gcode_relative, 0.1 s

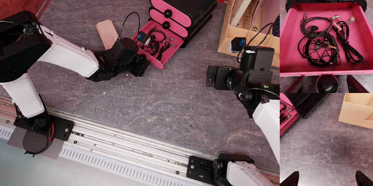R 295 -237 124, 64 15 -76, 23 -97 0, 85. L 338 47 34, 72 -33 -61, -42 -91 -2, 63. Camera -89 -65 704, 39 11 -92, 27 -96 0

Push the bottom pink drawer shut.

T1 G91 G1 X0.0 Y0.0 Z0.0 A0.0 B0.0 C0.0 S84.4
T2 G91 G1 X11.6 Y-5.5 Z-0.6 A-0.6 B-1.2 C0.0 S63.7
